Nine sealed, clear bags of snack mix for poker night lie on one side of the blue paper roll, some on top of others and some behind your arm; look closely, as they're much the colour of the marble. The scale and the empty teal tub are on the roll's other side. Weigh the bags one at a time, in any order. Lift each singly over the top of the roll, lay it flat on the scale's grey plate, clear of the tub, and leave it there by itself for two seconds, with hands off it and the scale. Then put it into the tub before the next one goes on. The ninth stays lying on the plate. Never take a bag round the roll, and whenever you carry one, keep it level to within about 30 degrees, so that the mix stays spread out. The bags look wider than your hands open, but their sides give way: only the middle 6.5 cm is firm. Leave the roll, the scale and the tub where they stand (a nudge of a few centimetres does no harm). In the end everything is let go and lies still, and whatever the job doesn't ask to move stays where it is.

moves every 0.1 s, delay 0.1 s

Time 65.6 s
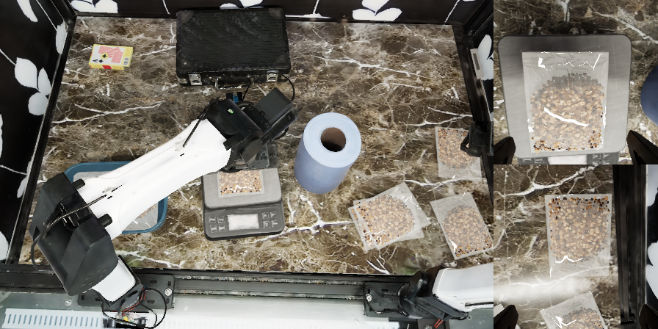C570 R630669323506597522599497486093 L498669317499597526599498511094

R500510509502498505500 L498502499
R498509509502498505500 L499502498
R497508509502498505500 L499502498
R497507509502498505500 L499502498
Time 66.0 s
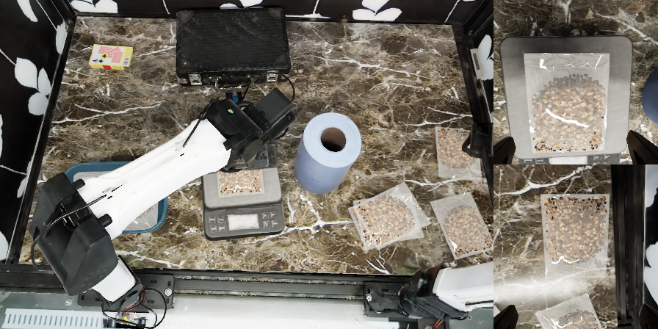C570 R631670323506597522599496487093 L498669318498596526599499511094

R497507509502499505500 L499502499
R497507509502499505500
R498505508502499504500
R499501506502499502500
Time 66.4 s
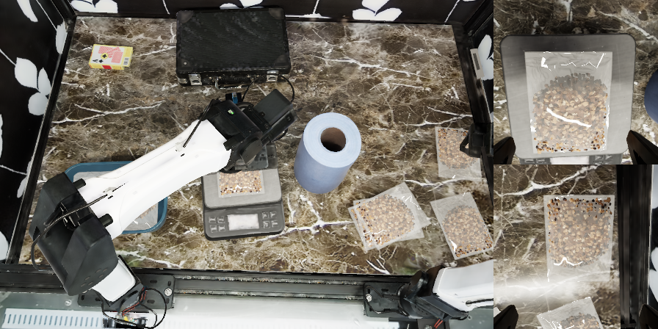C570 R631672324503597522599499488093 L498669317498597526599499511094

R500499504
R500498502
hold
hold
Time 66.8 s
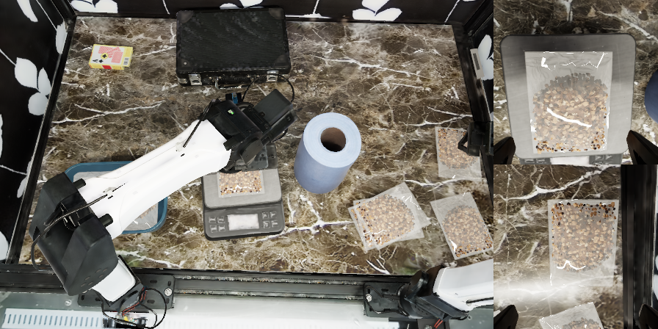C570 R630672325502597524599501489093 L498669317498597526599499511094

hold
R506505511503500498500 L505507505502500497500
R512510521506500496500 L509514511504500495500
R516530530507500496500 L508528511504500495500
R517547534506500496500 L508537511503500496500
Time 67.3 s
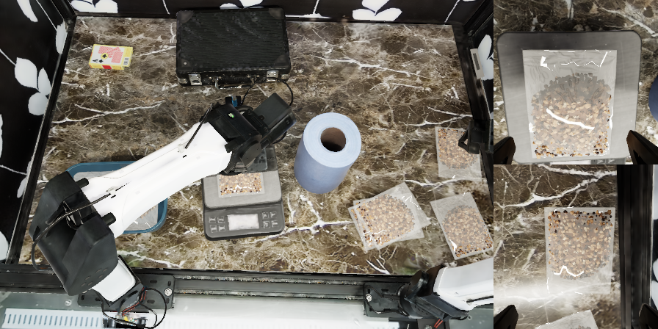C570 R632674328503596526599500489093 L498673317498597526599499511094

R510558523503500498500 L504535507501500498500
R503559511500500500500 L502530505500500499500
R498544502499500500500 L502517504500501499500
R497531499499500500500 L501510503500501499500
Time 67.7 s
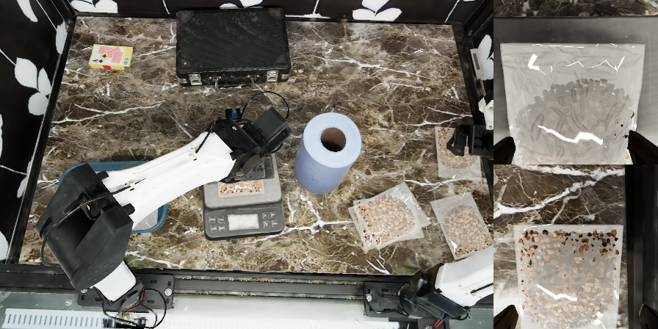C570 R635692333503597526599500488093 L497684317497597525599501511094

R496520497499500500500 L501505503
R495515495498500501500 L501504503
R495511495 L502503503
R495508496 L502502504
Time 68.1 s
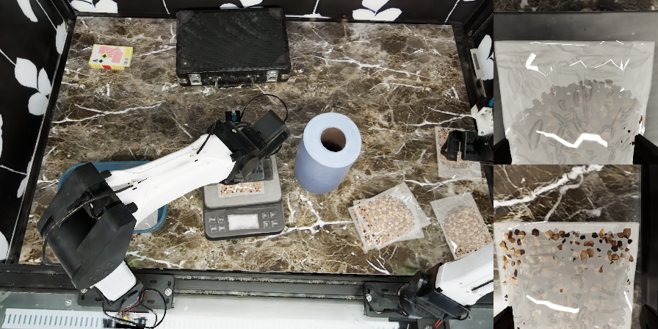C570 R635697332503597526599500488093 L497685316497597525599501511094

R495507496 L502502503
R495507495 L502502503
R495507495 L502502502
R495507495 L501501501
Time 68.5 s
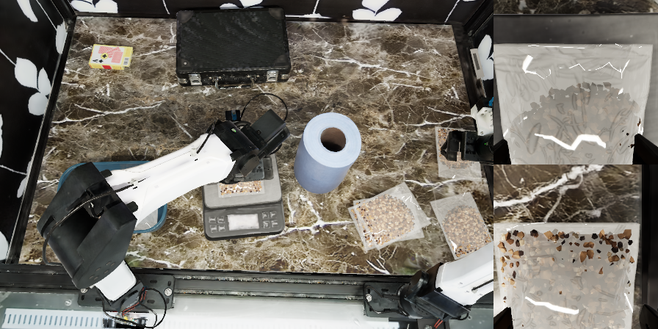C570 R635697332503597526599500488093 L497686317497597525599500511094

R495506496
R496504498
R497502500
hold
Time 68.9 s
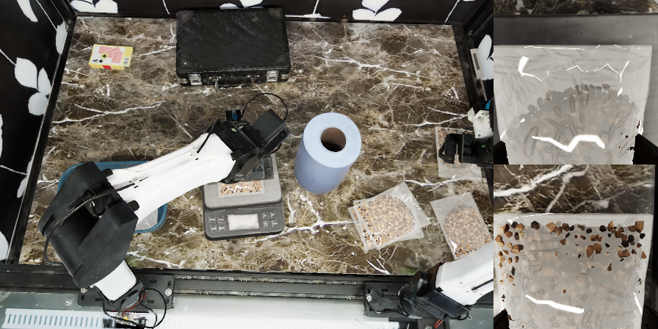C570 R634699331502597524599501489093 L497686317498597525599500510094

hold
hold
hold
R500500499500500500460 L500500500500500500460
R500500499500500500460 L500500500500500500460
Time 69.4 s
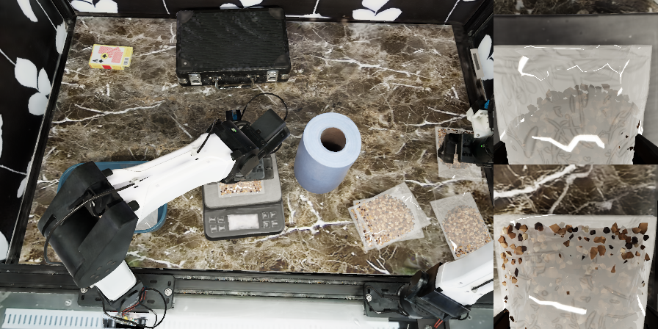C570 R634699331502597524599501489084 L497686317498597525599500510085

R500500500500500500471 L500500500500500500471
R500499500500500500486 L500500500500500500486
R501499500500500500487 L500500500500500500487
R501500499500500500487 L500500500500500500487
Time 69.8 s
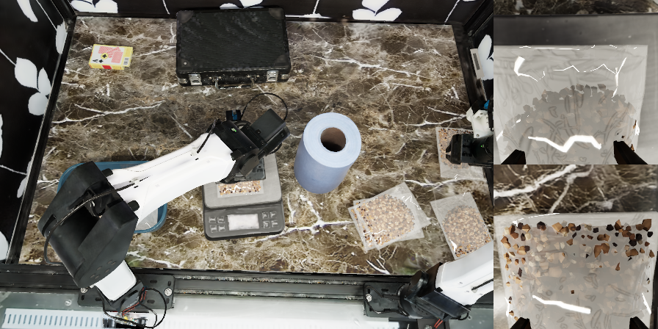C570 R634699331502597524599501489059 L497686317498597525599500510059

R501499500500500500487 L500500500500500500487
R497493493497500501490 L495492496498500503490
R493487486493501503490 L490484491496500505490
R489467483492501503490 L484469489496500504490
R485447481492501503490 L480454489497501502490
R472428484495500500490 L463445487500501498490
R460417487499499498490 L448440483502502496490
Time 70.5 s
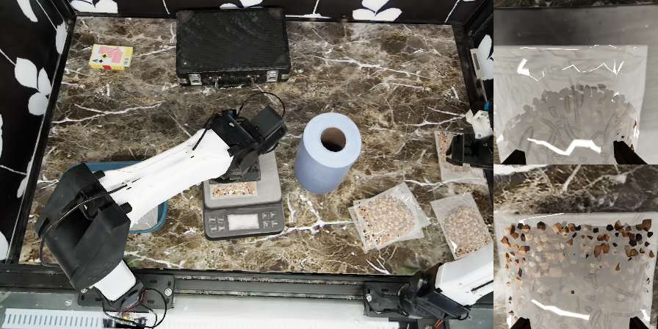C570 R630693327498599516599504488059 L492681315494598520599505510059

R448417485499498497490 L433451477502503495490
R443423481498499498490 L425467471500505497490
R444428479497501498490 L424486470499507498490
R445431480498502497490 L426493473501508498490
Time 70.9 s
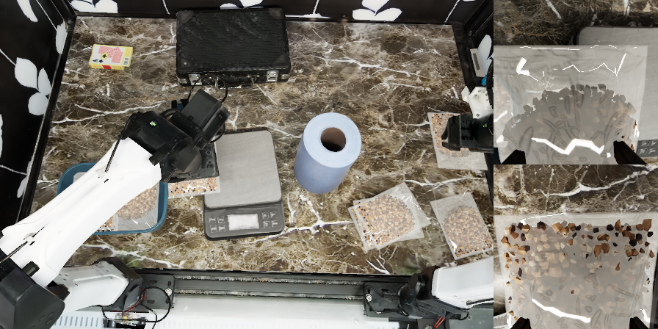C570 R613669327500598518600501495059 L470666311499597524599498513059

R442436483500503496490 L432503482505510498490
R439440486503503496490 L438509490508511499490
R433453487505503497490 L455527499509512501490
R430464489507504498490 L471539508510513503490
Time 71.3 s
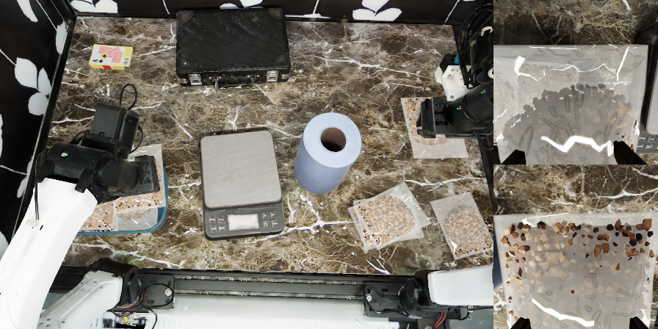C570 R590651326501598519600499501059 L444669304499597524599497515059

R426476487507505499490 L487544509508513502490
R425481489507506500490 L495541511508510501490
R424486490507506501490 L499528511508506501490
R424490493506506502490 L501520509506504500490
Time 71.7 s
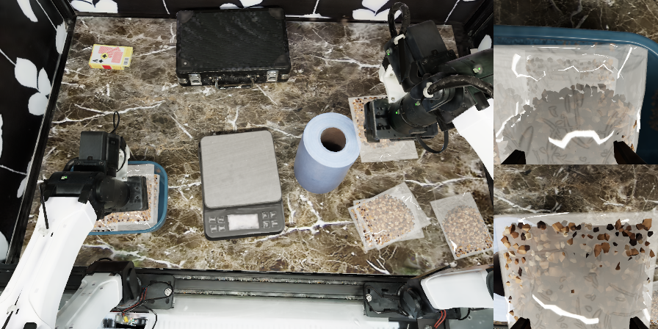C570 R562646322500597523600498507059 L438686300499597522600500507059

R425494494505506502490 L502511508504503500490
R425494495505506502490 L502507506503502500490
R424494497505506502490 L502502506503501499490
R424495498505505503490 L502499506503501499490
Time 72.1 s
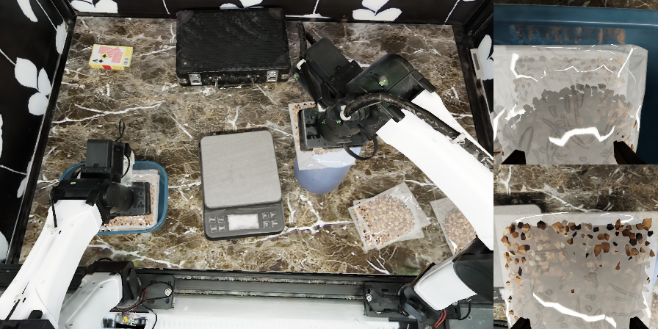C570 R533647319498597524600500509059 L438692300499597522600500505059

R420500503506504506490 L502499505503501499517
R417506507508504508490 L502499504502501499517
R431526510508503508490 L502489504503501499512
R445544512507503508490 L502480504
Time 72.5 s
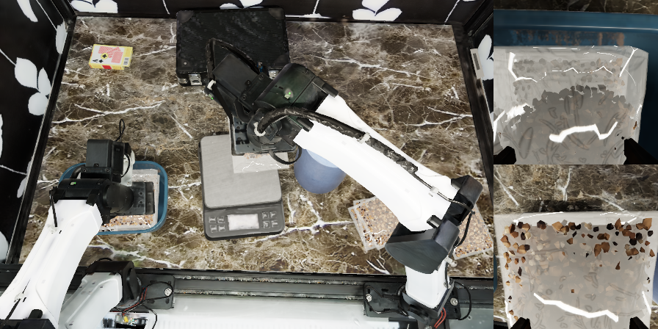C570 R503651319491596527599506511059 L438692300499597523600500505075

R472558511505503504490 L501454504
R484562514505502503490 L501430505
R495556512503501500490 L501422503
R499545509502501498490 L501429495
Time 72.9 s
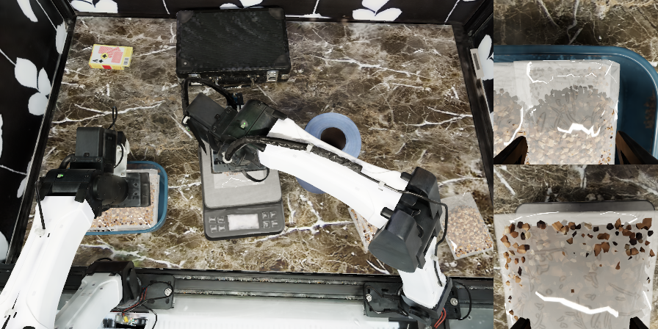C570 R497674317494597524599503510059 L438678303499596527600499504075

R499528510502501498490 L502453486495500499500
R501521508502500497490 L502469485494500499500
R503513507502500497490 L502484486494500499500
R504507507502500498490 L502489490496500499500
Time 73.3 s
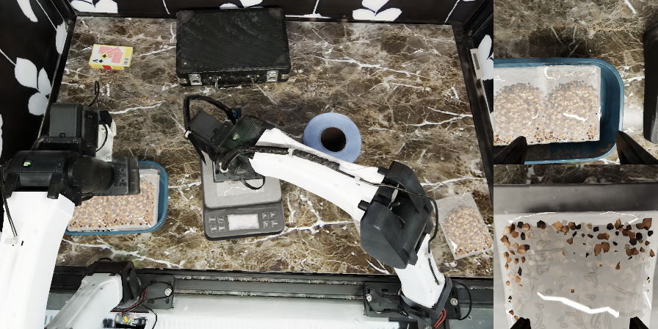C570 R497685317497597522599500510059 L438662303499596528600500504075

R503502507 L502491494
R503500507 L502492498
R504500506 L502493500
R504500506 L502493501
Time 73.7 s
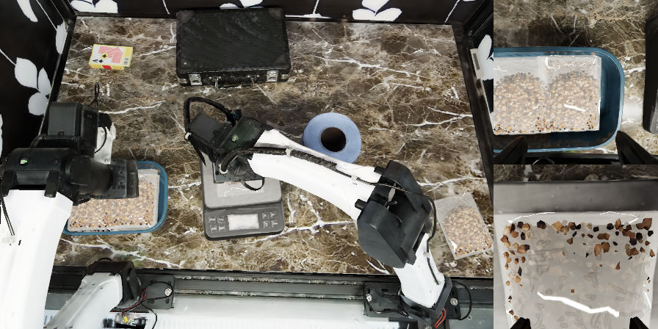C570 R497686317497597522599500510059 L438662301499597524600500504075

R504500506 L502492501
R504500506 L502492502
R504500505 L502493502
R503500504 L501496501
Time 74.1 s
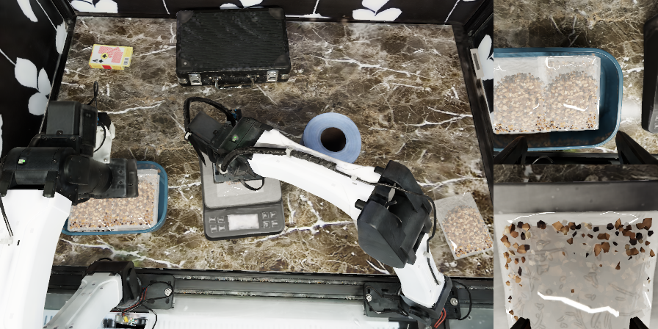C570 R497686317497597523599500510059 L438660301500597525600499504075

R503500503
R502500503
R502500502
hold
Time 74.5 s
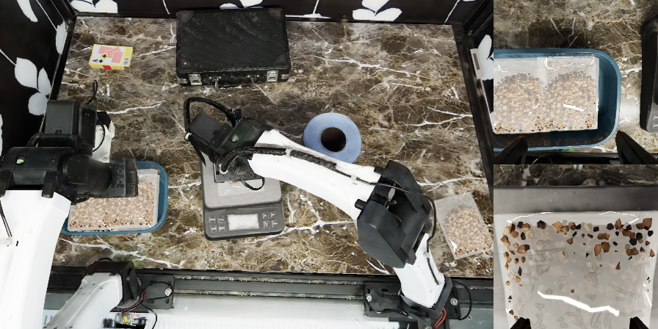C570 R497687318498597524599499511059 L438660301500597525600499504075

hold
hold
hold
hold
R500500500500501500536
